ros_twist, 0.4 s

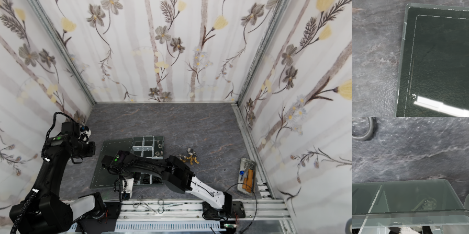R 144 152 44, 6 -2 -100, 4 100 -2, 19. L 238 365 162, 32 5 -95, 16 -99 0, 20. Camera -130 -74 887, 64 0 -77, -1 -100 0

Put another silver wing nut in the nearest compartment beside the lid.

right_twist: {linear: {x: -0.002, y: -0.009, z: -0.032}, angular: {x: 0.00, y: 0.01, z: -0.01}}
right_gripper: {position: 0.000}
left_twist: {linear: {x: 0.000, y: 0.000, z: 0.000}, angular: {x: 0.00, y: 0.00, z: 0.00}}
left_gripper: {position: 0.020}
